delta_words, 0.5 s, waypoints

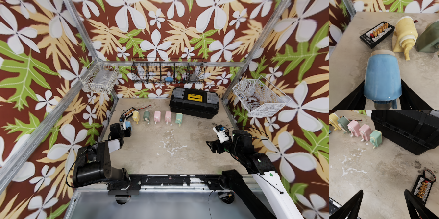R 301 614 252, -30 71 64, 91 0 42, 85. L -306 748 402, -4 63 77, 100 0 5, 57. Camera 795, 0 78 63, 100 0 0

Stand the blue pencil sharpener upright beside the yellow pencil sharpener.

R right 0 open 1 L down 5 near 4 tipnear 1 open 32
